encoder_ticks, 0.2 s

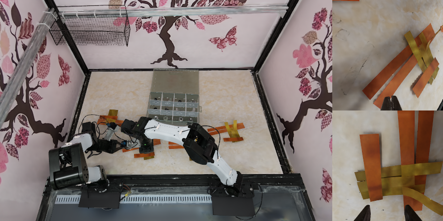R joints 67 129 107 -67 2 -31, 177 99 61, 4 1 -100, 99 13 4, 37. L joints 17 74 23 -36 45 31, 189 240 38, 24 -65 -72, -35 -75 56, 0. Camera -180 -25 995, 53 3 -85, 3 -100 -2
2812,3521,3270,1288,2070,1699,37,2237,2886,2313,1644,2562,2405,0

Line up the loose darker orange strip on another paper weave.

2815,3525,3261,1267,2049,1698,38,2240,2883,2310,1697,2603,2419,0
